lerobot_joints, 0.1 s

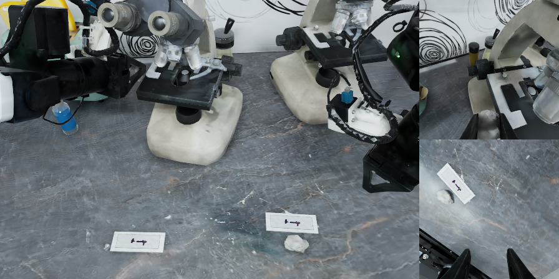R joints 7 73 61 -72 -6 -37, 217 -254 143, 11 12 -99, 71 -70 -1, 46. L joints -16 92 57 8 19 1, 444 129 191, 73 -54 -42, -53 -84 14, 22. Camera -59 3 553, 66 -1 -75, -4 -100 -2
{"right_j1.pos": 7.0, "right_j2.pos": 73.1, "right_j3.pos": 61.1, "right_j4.pos": -71.9, "right_j5.pos": -6.0, "right_j6.pos": -37.4, "right_grip.pos": 48, "left_j1.pos": -15.7, "left_j2.pos": 91.6, "left_j3.pos": 57.4, "left_j4.pos": 7.7, "left_j5.pos": 18.9, "left_j6.pos": 0.6, "left_grip.pos": 24}

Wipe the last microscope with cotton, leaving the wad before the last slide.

{"right_j1.pos": 7.0, "right_j2.pos": 73.1, "right_j3.pos": 61.1, "right_j4.pos": -71.9, "right_j5.pos": -6.0, "right_j6.pos": -37.4, "right_grip.pos": 48, "left_j1.pos": -11.9, "left_j2.pos": 82.0, "left_j3.pos": 48.7, "left_j4.pos": 4.2, "left_j5.pos": 17.5, "left_j6.pos": 2.2, "left_grip.pos": 16}
